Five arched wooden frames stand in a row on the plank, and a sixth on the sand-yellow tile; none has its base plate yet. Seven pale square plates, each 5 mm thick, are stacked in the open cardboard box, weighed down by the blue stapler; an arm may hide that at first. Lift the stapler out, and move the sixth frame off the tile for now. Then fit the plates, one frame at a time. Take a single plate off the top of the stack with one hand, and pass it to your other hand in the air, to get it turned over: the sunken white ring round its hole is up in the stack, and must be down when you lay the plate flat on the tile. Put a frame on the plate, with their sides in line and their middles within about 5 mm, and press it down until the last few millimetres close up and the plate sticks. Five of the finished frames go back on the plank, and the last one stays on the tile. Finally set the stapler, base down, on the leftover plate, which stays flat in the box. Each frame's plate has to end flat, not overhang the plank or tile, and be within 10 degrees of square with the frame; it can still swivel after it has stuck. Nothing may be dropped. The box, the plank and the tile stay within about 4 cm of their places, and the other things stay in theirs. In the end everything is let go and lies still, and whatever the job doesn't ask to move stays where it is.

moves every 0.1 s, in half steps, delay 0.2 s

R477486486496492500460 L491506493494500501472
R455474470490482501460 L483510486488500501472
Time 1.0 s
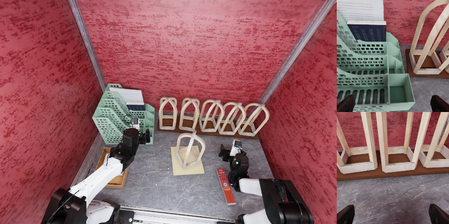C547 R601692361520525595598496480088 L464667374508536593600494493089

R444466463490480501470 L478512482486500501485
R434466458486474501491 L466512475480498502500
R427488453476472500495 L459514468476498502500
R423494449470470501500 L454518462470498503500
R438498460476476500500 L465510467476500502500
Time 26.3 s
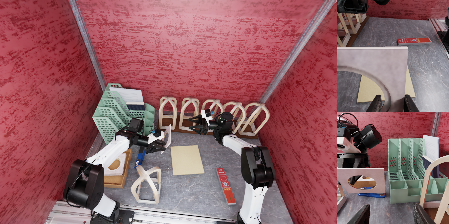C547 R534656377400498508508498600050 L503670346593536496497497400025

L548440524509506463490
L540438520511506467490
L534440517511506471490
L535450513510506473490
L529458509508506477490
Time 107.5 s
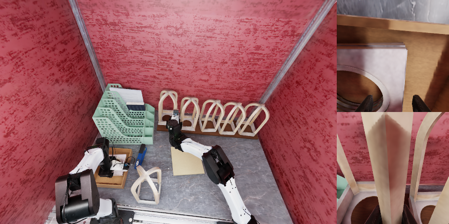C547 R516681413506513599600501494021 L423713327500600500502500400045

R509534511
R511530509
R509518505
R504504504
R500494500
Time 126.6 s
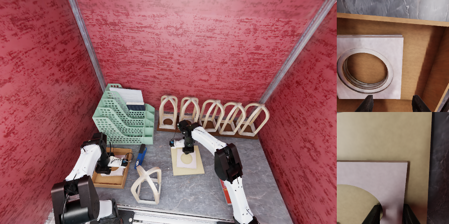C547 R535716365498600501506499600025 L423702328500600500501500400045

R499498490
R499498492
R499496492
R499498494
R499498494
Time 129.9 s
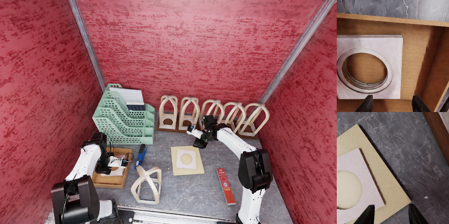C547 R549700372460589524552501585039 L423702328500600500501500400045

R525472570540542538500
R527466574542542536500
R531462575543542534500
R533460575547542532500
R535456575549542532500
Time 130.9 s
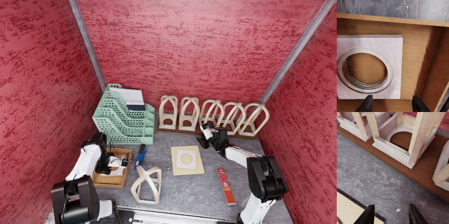C547 R559699384456555571585501552039 L423702328500600500501500400045

R552468563547544514500
R549482552539538512500
R542488538529530509500
R537488533525526508500
R535490529525526506500
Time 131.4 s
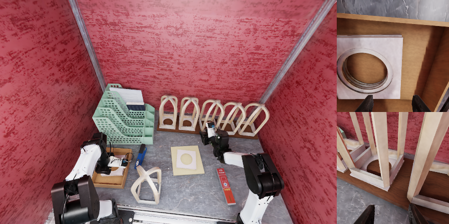C547 R564694392469534589594499534039 L423702328500600500501500400045

R535498527522526504500
R534506525522526504500
R530506523520524504500
R524504518518520504500
R517504512512514503500
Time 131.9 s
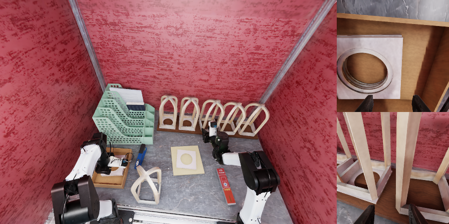C547 R569691396479521595598498522039 L423702328500600500501500400045

R513504509510510503500
R513510509506508501500
R511512507504508502500
R511516507504508502500
R511514505504506502500
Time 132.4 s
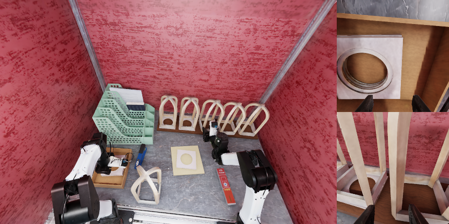C547 R570690397483516597598498518039 L423702328500600500501500400045

R506506503
R504496502
R502494502
hold
hold
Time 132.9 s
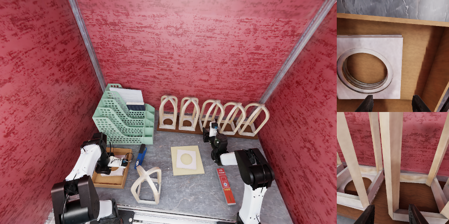C547 R571691397485514598599498515039 L423702328500600500501500400045

R500504500
R500504500
R500504500
R500504500
R500504500
R500504500
R500504500
R500504500
R500504500
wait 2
R498506518
R497508532
R498506540
R498496540
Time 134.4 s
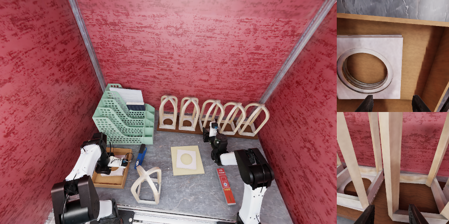C547 R571692398486514598599498515039 L423702328500600500501500400045

R499490534
R499490530
R498492526
R500494524
R500492524
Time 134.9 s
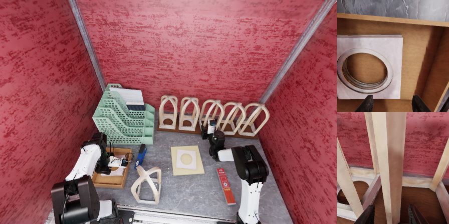C547 R570694404486515598599498515039 L423702328500600500501500400045

R500492526
R500490522
R501490516
R501490510
R501488508
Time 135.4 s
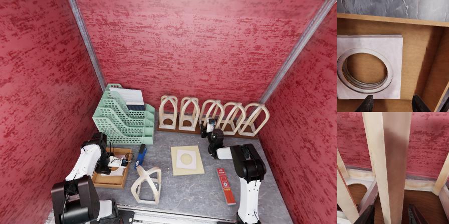C547 R570695408486515598599498515039 L423702328500600500501500400045

R503488508
R503488508
R500494504
hold
hold
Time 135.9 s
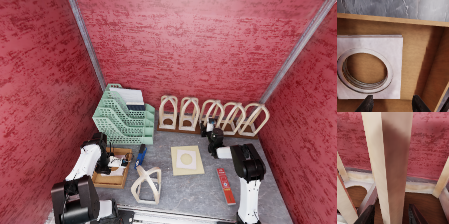C547 R570694409486514598599498515039 L423702328500600500501500400045

hold
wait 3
R500498500500500500461
R500498500500500500461
R500500500500500500481
R500500500498500500481
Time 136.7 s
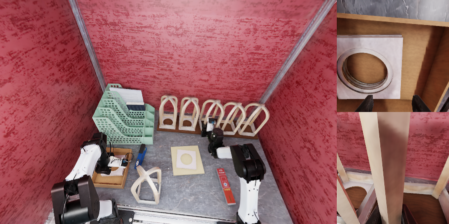C547 R570694409486514598599498515020 L423702328500600500501500400045

R500500500498500500481
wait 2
R500496498
R498492496498502500490
R490460481500510500490
R483428465500518500490
R480426438500518500490
R482426417504516502490
R492426414512512501490
R498428416516512502490
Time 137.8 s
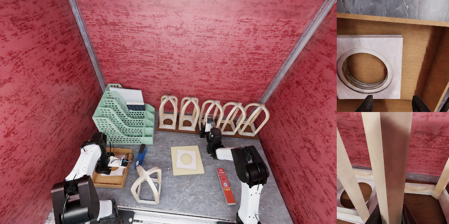C547 R567692403490520597599498511020 L423702328500600500501500400045

R496426416518512502490
R492422414522510504490
R488420415522508504490
R488418417525508506490
R488418419527510506490
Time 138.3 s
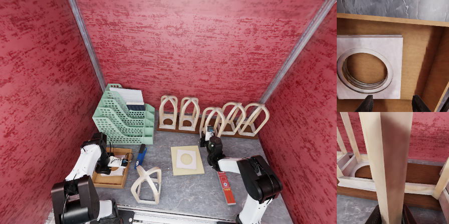C547 R565691385494526596600496507020 L423702328500600500501500400045

R477422422527510506490
R467426427525510508490
R462428433525510508490
R454432442523510510490
R449442449521512508490
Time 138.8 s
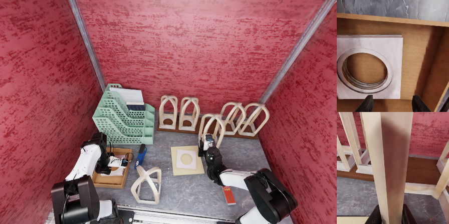C547 R558688368495524597600494506020 L423702328500600500501500400045

R445452453517512508490
R445458453515512509490
R446458455515514509490
R446456459515514509490
R442454461515514511490
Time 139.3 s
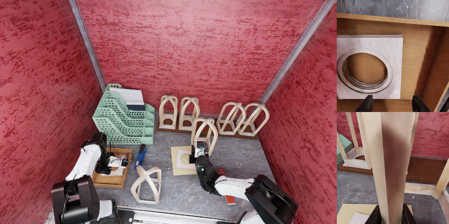C547 R543685357494521598600494507020 L423702328500600500501500400045

R440462463513514509490
R442470461509514509490
R446480463509514507490
R457486468509514507490
R467490473507514507490
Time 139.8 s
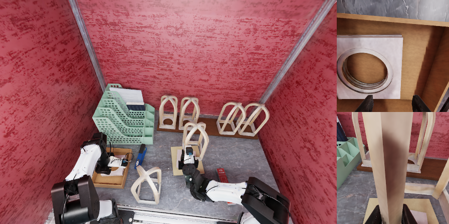C547 R527682348494517598600495507020 L423702328500600500501500400045

R482488482507514507490
R493490487507514507490
R499496490509512507490
R503500492507510505490
R503498494509508507490
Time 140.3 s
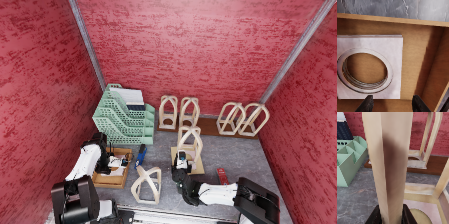C547 R520684344496517598600495504020 L423702328500600500501500400045

R506492495509508509490
R506492495509506511490
R507494493509506509490
R509496493509506509490
R509500493509506507490
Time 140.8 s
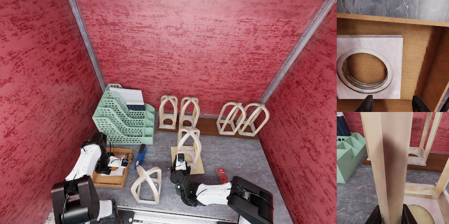C547 R520688343498518598600494503020 L423702328500600500501500400045

R509496493507506507490
R509490493507506507490
R509484493509506507490
R509484493509506507490
R509484493509506507490
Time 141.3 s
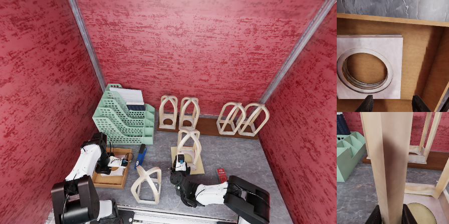C547 R520690343498517598600495503020 L423702328500600500501500400045

R508486495507504505490
R504488498504502504490
R502492500
R500494500
hold
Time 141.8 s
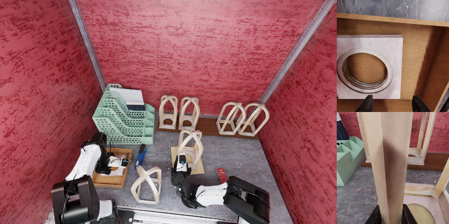C547 R521689342500514599600498500020 L423702328500600500501500400045

hold
hold
R500510498
R502520498500496500490
R502526500
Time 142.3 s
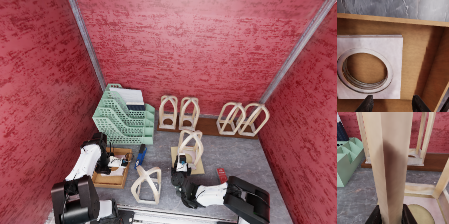C547 R521688342500514599600498500020 L423702328500600500501500400045

R498528500
R494528503
R494524503
R494524503
R494524503
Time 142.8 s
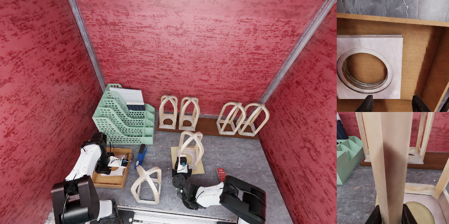C547 R522691342500513599600498500020 L423702328500600500501500400045

R496526502
R496526502
R498534500493494495490
R498540498491494491490
R498550496487492489490
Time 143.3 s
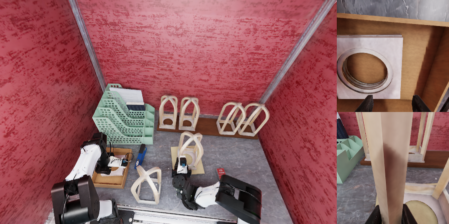C547 R522693342500512599600499501020 L423702328500600500501500400045

R497562494485490485490
R497560494485490485490
R499558494485492485490
R500548496487494489490
R500548496487494489490
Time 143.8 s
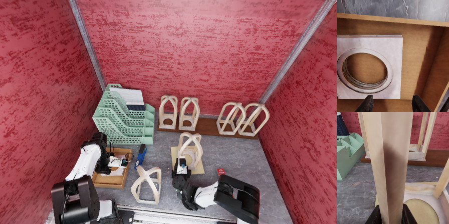C547 R522695342498513599600497502020 L423702328500600500501500400045

R500530500491496493490
R498512502498498498490
R501490506502502502490
R499470508507504507490
R499450506505502506490
R499430506504502504490
R498424504502500502490
R496428504500500502490
R494452505
R494472505
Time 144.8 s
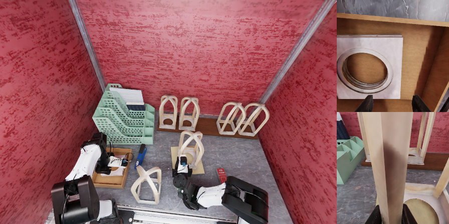C547 R522689342499513599600498502020 L423702328500600500501500400045

R494480505
R493476507
R491472507503500508490
R491472507503500508490
R493472507503500510490
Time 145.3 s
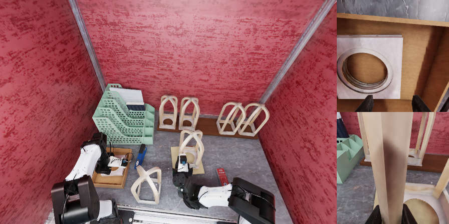C547 R523688341499515599600494502020 L423702328500600500501500400045

R494476505503500508490
R498488504
hold
hold
hold
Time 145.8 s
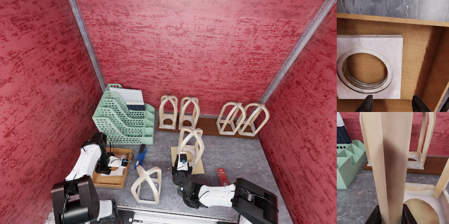C547 R521684342498514599600497502020 L423702328500600500501500400045

hold
R527500513 L500526498
R555500527 L498550496
R557500525 L498554496
R565498526 L498544500
R561494526 L497528508506498501500
R565494528504492500490 L497524506
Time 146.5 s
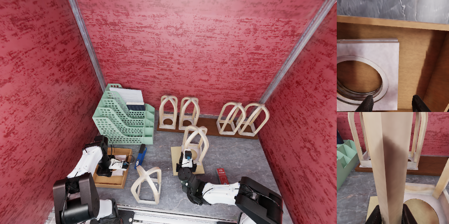C547 R529684346501515599600498499020 L423708326500600498501498400045

R573492533504494500490 L498520502
R571490533504494500490 L498514500
R561488530504492500490 L498512500
R558488535506490499490 L500512496
R556490539506490499490 L500512496
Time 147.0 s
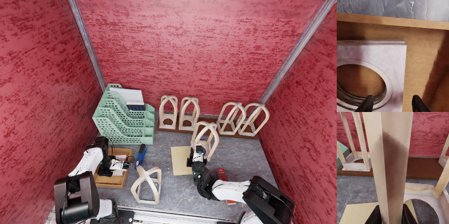C547 R544684354502516599600498498020 L423710328500600501501501400045

R550492538506488499490 L499512494
R541490548506488499490 L499512494
R532492557506488499490 L499514494
R519492554506488499490 L499512494
R509492570506488499490 L500510496
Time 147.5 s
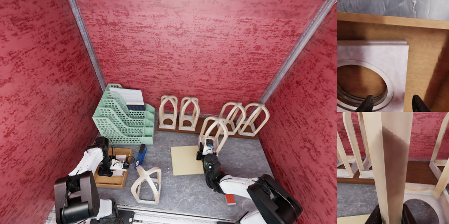C547 R558684363503517599600498497020 L423711328499600501501501400045

R501490578508488499490 L500508498
R496490569508490499490 L500508496
R495494571508492497490 L500510496
R495498575506492497490 L500510496
R494498567506494497490 L500510496
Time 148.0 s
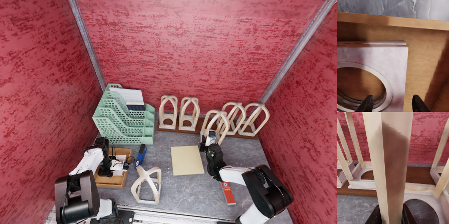C547 R563684376501517599600499499020 L423712328500600501501501400045

R501502572506494497490 L500508496
R501506574504494496490 L500508496
R500510566502494496490 L500508496
R500512568502494496490 L500510496
R498512562502494496490 L500508496
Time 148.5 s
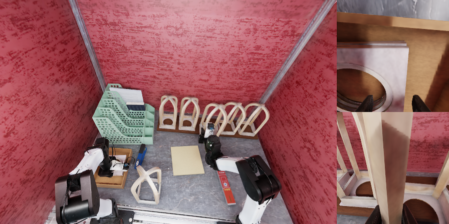C547 R564683390501515599600499499020 L423713328500600501501501400045

R498512566502494496490 L500506498
R498512544502496496490
R497512536
R497512532
R497510536 L500502500
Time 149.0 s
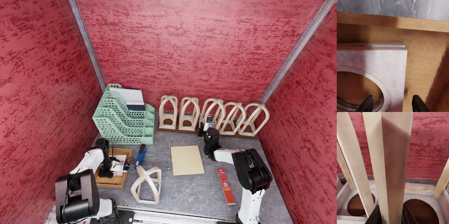C547 R565684402500515599600499500020 L423714327500600501502501400045

R501510532
R501510528 L500502500
R500510524
R498510524 L500502500
R498510524
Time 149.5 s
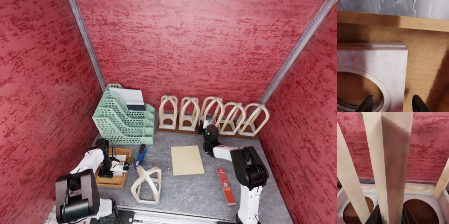C547 R565684407500515599600499500020 L423714327500600501502501400045

R498510524
R500510518
R499508512
R499508508
R497506506
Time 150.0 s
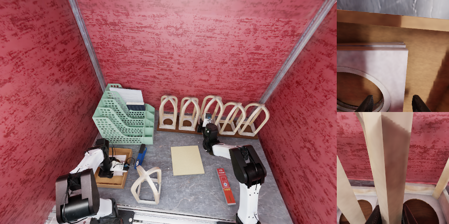C547 R565684410500515599600499500020 L423714327500600500502500400045

R497506506
R499506508
R499504506
R499496506
R498486504506498499490
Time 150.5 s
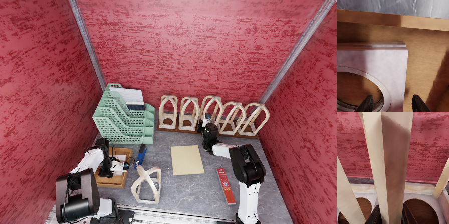C547 R565687410499517599600498501020 L423714327500600500502500400045

R498482502506498501490
R500486502
R500492500
R500496500
hold
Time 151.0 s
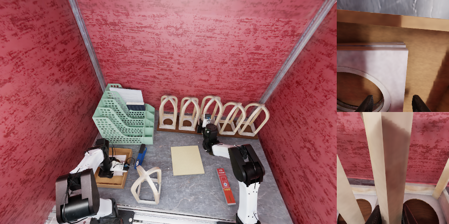C547 R565686411498515599600497502020 L423714327500600500502500400045

hold
R500510500
R500520500
R500526500
R500534500
R500538498
R502536498
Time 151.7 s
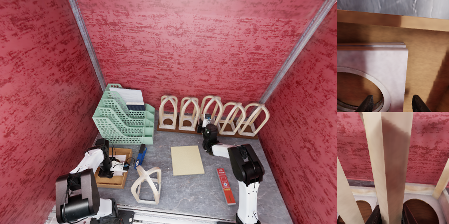C547 R565686411498513599600498502020 L423714327500600500502500400045

R502534496
R502536496
R502534496
R501532494
R503528494
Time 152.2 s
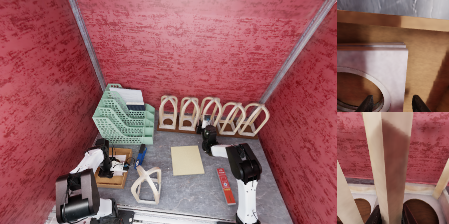C547 R565689411498513599600498502020 L423714327500600500502500400045

R503524494
R503524494
R503526494
R501526494
R501524494
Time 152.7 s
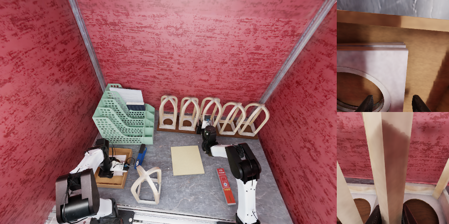C547 R565690412498512599600498502020 L423714327500600500502500400045

R501518494
R500508496
R500504498
R500504498
R500504498
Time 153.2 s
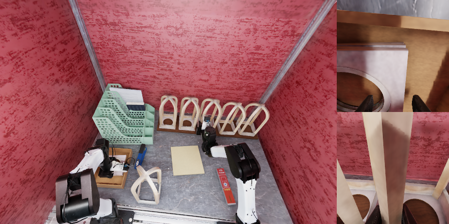C547 R565692411498514599600498502020 L423714327500600500502500400045

R500504498
R500504498
R500504498
R500504498
R500504498
R500504498
R500504498
hold
R500504500
R500504500
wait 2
R500504500
R500504500500500498518 L500500500500500500460
R500504500500500498518 L500500500500500500460
R500504500500500498516 L500500500500500500476
L500500498498500500477
L500500498498500500477
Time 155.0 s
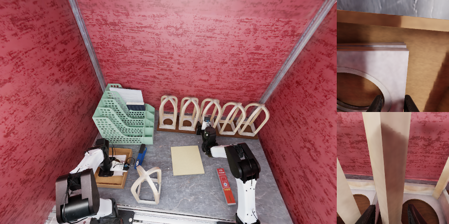C547 R565692411498513599600498502037 L423714327500600501502501400025

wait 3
R500502498
R502502496 L500498500
R501500486500498500500 L502478496
R500494478500496502500 L501456494
R499484464502494502500 L501432490
R496464456506492503500 L501412492
R489432447513482505500 L524410500505500489490
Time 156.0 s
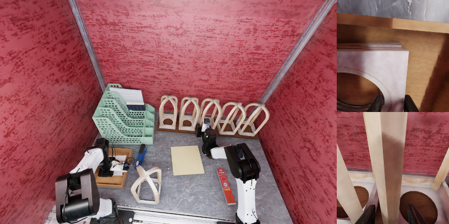C547 R566697408498518598600496503037 L423712326500600498502498400025

R481408444517472506500 L545418506502502478490
R478408454519472506500 L553438505500502474490
R473408468518466504500 L569450512499502466490
R466416477515462505500 L582458518498502460490
R464426481512462503500 L580464523500502460490
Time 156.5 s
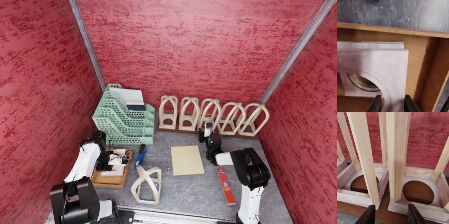C547 R564693397487518598599498514037 L427698329507600501503501400025

R462428479510458503500 L585460526502502458490
R460434478508456501500 L591458526504502455490
R462442477504458502500 L589456526504502457490
R462444475504456502500 L593456525504500457490
R460442476504456502500 L597454525504500455490
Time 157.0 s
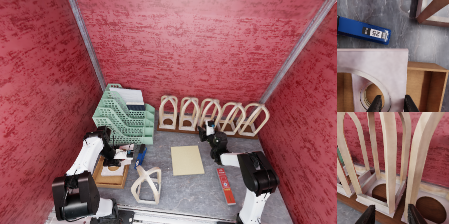C547 R560682394466511593594498535037 L441692333530595499501499400025

R460438478506456501500 L597454523504500455490
R460432480508456503500 L599450523506500455490
R460428480508456503500 L601448523506500455490
R462430477508456503500 L601448527508500455490
R462432475508456503500 L601446531510500453490
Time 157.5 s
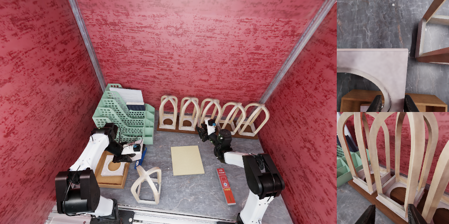C547 R554677390444510583583499556037 L457687336551586499500498400025

R461432474508456503500 L602446533509500451490
R463436473506456503500 L598444533510502453490
R465438471506456503500 L600442535509502451490
R465442471506454503500 L600440535509502449490
R467450471504458504500 L594440533511502451490
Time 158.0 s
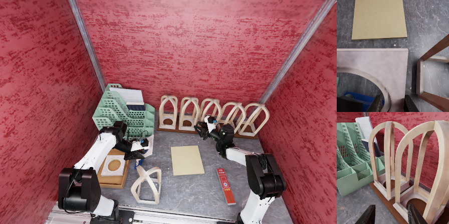C547 R548670387426506567567499574037 L474681338569572498499497400025

R467456471502456504500 L594438533509504451490
R467466471500454504500 L595440531507504449490
R471476475496458504500 L587446528506504453490
R470484477494456503500 L587444530505506451490
R470488475490456503500 L589440532507506447490
